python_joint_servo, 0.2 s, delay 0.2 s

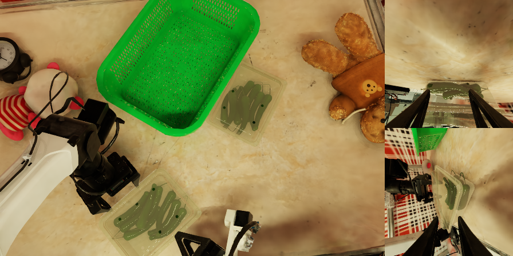R joints 88 82 22 27 36 111, 113 25 77, 62 65 -45, -30 -33 -89, 39. L joints -23 106 68 -67 19 -56, 220 154 41, -36 -22 -91, 57 -82 -3, 72. Camera 152 4 749, 27 -3 -96, -12 -99 0
right.servo_j([1.536, 1.432, 0.379, 0.464, 0.624, 1.931])
right.gripper.move(0.039)
left.servo_j([-0.398, 1.851, 1.193, -1.175, 0.333, -0.971])
left.gripper.move(0.072)

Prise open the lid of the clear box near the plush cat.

right.servo_j([1.537, 1.433, 0.383, 0.457, 0.628, 1.934])
right.gripper.move(0.038)
left.servo_j([-0.445, 1.807, 1.160, -1.143, 0.343, -1.016])
